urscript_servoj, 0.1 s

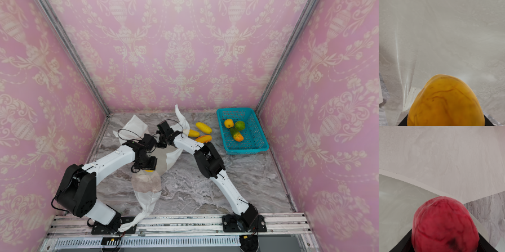R joints 42 147 122 -19 -11 -48, 464 164 36, 38 62 -69, 90 -8 43, 61. L joints -28 91 62 -54 -1 -22, 263 174 67, 11 -3 -99, -9 -100 2, 60. Camera -110 -45 880, 63 -1 -77, -1 -100 0
servoj([0.7408, 2.5730, 2.1296, -0.3247, -0.1967, -0.8363]) # right
rq_move(89) # right
servoj([-0.4812, 1.5873, 1.0778, -0.9411, -0.0258, -0.3831]) # left
rq_move(91) # left

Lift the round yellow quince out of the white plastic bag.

rq_move(105) # right
servoj([-0.4652, 1.4652, 1.1016, -1.0024, -0.0150, -0.2880]) # left
rq_move(105) # left
